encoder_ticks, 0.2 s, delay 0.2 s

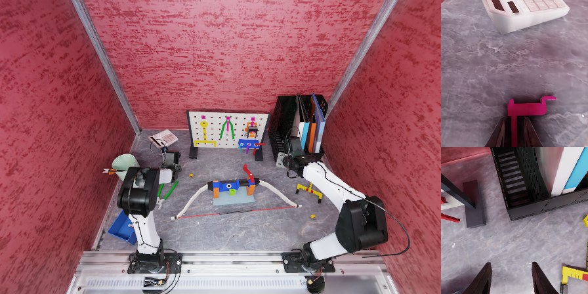R joints 12 88 65 -30 14 23, 404 -262 151, 62 -13 -78, -25 -97 -3, 43. L joints -4 112 54 10 -20 -20, 460 328 19, 66 30 -69, 40 -92 -1, 23. Camera -111 64 879, 63 -2 -77, -1 -100 2
2189,3053,2792,1704,2211,2304,43,1999,3318,2663,2164,1818,1816,23

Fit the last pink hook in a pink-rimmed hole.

2064,3055,2777,1620,2122,2270,36,1999,3319,2663,2164,1818,1816,23
